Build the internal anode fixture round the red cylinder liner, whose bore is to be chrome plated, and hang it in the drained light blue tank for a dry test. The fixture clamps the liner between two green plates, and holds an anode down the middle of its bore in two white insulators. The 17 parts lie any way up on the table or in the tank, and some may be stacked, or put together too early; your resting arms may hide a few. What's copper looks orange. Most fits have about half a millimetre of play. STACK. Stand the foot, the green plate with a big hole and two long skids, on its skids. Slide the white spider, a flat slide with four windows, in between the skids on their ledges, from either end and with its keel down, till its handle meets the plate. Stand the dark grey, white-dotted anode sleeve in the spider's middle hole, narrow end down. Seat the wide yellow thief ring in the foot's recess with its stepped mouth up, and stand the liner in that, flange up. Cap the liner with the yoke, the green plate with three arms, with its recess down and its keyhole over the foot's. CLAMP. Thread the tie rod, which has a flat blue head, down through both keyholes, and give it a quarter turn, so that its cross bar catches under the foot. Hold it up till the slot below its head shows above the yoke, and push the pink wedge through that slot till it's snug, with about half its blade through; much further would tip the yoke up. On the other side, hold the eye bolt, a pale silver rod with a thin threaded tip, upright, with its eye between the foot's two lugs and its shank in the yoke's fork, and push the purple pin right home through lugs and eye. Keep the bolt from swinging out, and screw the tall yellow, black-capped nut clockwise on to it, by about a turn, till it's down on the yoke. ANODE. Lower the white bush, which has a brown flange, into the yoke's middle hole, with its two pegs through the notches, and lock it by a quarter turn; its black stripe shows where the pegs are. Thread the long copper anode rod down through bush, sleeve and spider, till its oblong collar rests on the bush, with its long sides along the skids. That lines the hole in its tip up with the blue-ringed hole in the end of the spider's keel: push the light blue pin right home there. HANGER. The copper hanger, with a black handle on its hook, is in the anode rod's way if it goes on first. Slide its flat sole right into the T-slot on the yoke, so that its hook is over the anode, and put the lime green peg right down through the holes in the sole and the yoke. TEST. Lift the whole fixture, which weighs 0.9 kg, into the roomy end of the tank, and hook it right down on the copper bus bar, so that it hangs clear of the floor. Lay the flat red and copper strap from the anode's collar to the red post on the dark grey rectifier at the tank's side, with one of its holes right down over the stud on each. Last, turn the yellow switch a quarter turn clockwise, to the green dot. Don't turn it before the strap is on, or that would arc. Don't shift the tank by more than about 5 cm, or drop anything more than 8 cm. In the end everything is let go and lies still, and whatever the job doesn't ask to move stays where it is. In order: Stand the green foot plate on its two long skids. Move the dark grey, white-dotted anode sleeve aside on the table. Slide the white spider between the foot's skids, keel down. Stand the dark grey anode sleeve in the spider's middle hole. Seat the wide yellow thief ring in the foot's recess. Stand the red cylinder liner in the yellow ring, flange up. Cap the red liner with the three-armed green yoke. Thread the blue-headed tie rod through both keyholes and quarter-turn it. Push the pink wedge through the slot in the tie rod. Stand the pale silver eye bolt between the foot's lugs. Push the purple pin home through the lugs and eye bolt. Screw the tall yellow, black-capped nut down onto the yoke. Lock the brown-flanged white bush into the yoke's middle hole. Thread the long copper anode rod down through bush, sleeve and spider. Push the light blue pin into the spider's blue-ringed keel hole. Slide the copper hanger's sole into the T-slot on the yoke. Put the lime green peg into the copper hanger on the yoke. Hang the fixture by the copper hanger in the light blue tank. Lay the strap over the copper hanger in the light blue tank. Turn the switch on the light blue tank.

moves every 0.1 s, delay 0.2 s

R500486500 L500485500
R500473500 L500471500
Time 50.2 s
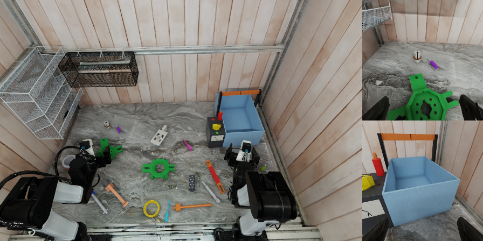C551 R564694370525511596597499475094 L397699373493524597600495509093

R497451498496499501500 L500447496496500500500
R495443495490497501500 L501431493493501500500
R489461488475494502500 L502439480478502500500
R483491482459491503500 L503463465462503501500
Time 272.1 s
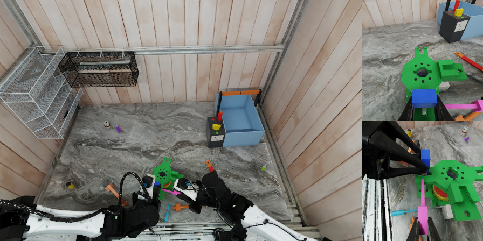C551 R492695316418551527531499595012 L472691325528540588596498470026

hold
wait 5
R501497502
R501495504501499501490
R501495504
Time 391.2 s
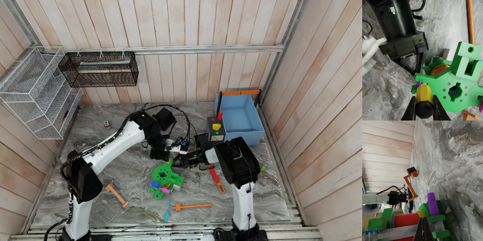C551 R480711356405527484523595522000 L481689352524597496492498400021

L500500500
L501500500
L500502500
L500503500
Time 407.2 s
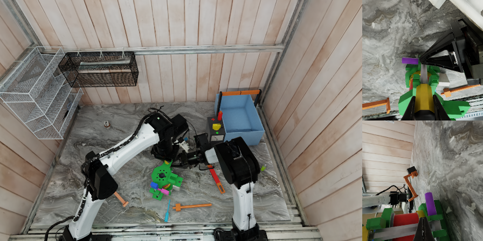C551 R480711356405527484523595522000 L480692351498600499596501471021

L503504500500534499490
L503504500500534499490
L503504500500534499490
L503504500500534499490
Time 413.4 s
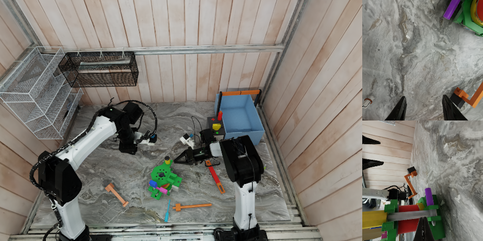C551 R487709359405528484524594523000 L440690367501599511516510402047

R502503500 L450508566514440488500
R501502500 L445507562514441488500
L442506560515442488500
R501502500 L440506557515444489500
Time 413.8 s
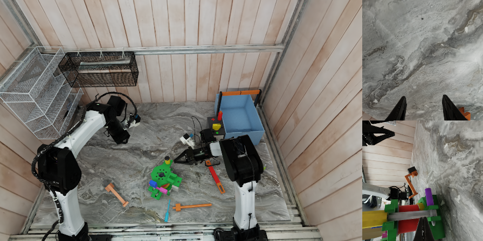C551 R487709359405527484523595523000 L423696383500598518570512430047

R501502500 L439505555515445489500
R501502500 L440506556515449490500
R501502500 L441506558515452491500
R501502500 L459507561514464493500
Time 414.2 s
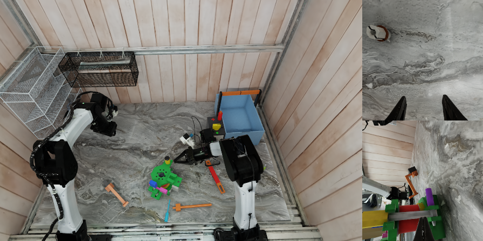C551 R487708359405527484523595523000 L402701395497597524598508479047

R501502500 L475508562512474496500
R501502500 L491510553509485498500
R501502500 L499512541506491500500
R501502500 L501507522504495501500
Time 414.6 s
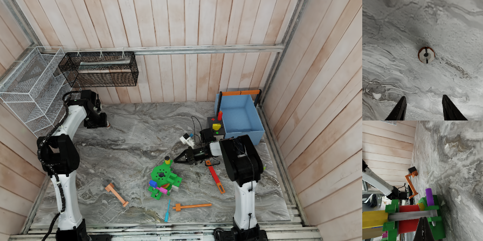C551 R486708359405527484523595523000 L388707412494595531599501515047

R501502500 L501501512503497501500
R501502499 L501495508504497502500
R501502499 L500493509504498502500
R501502499 L500493509504498502500
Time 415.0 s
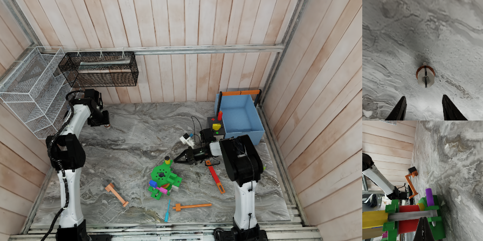C551 R486708359405527484523595523000 L388711417494595531598500520047

R501502499 L500493509504498502500
R501502499 L500493509504499502500
R501502499 L500495507503499502500
R501502499 L499498506502499502500
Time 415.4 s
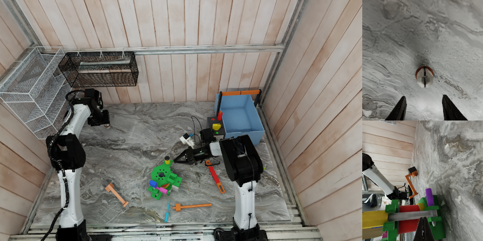C551 R486708359405527484523595523000 L388710418494594532598499521047

L498500504
L498502503
L499502501
R501502499
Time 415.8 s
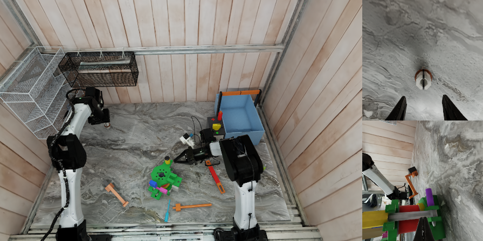C551 R486708359405527484523595523000 L388709419492594534598500521047

hold
hold
hold
hold
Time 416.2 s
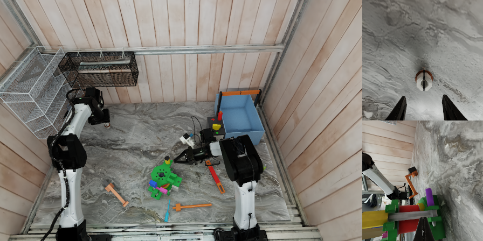C551 R486708359405527484523595523000 L388709420492594534598501522047

L500507502
L499513505
L499519507
L499521508
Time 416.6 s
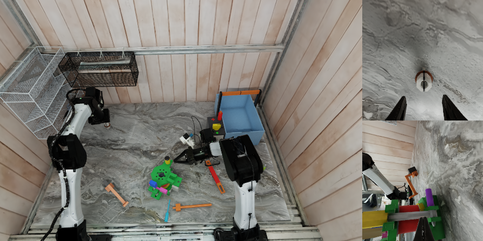C551 R486709359405527484523595524000 L388710420492594534598501522047

L499515508
L499509508
L499501507503500500500
L500497505503501500500
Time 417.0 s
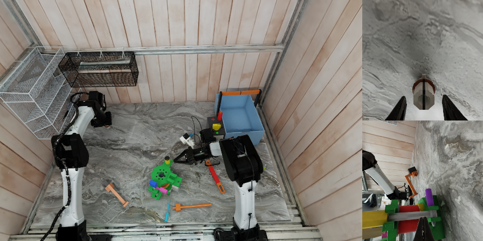C551 R486709359405527484522594524000 L388718421492594532598501522047

L500497503
L500498501
hold
L501499498
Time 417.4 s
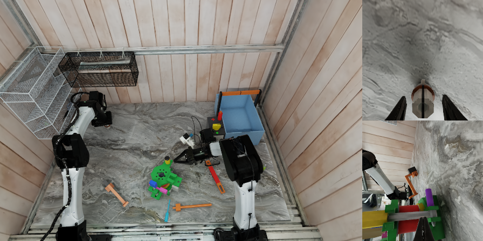C551 R486709359405527484522594524000 L388718423492593535598501522047

L501499498
L501498498
L501497499
L501496500
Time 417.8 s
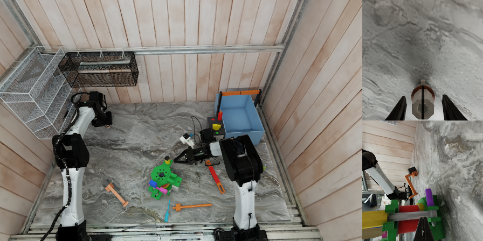C551 R486709359405527484522594524000 L388718423492594534598501522047

L500495500
L500495500
L500495501
L500495501
L500494501
L500494501
L500494501
L500495501
L501495501
L500495501
L500495501
L500495501
L500496501
